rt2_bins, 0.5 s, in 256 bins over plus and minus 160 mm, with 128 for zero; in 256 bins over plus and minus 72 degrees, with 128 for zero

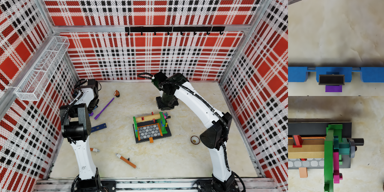R 345 -55 210, 16 2 -99, 19 -98 1, 14. L 442 417 75, 16 41 -90, 94 -35 1, 42. Camera -121 64 886, 64 -1 -77, -1 -100 0

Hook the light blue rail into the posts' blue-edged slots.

0 128 128 128 128 128 128 216 129 138 105 128 128 128 138
